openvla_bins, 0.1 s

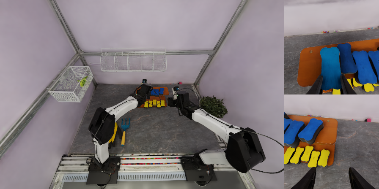R 240 35 771, -11 -26 96, 99 -10 9, 58. L 20 -20 802, 11 -25 96, 99 9 -9, 30. Camera 794, 0 -64 -77

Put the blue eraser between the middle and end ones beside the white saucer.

118 127 129 128 131 133 161 126 147 119 131 141 143 41
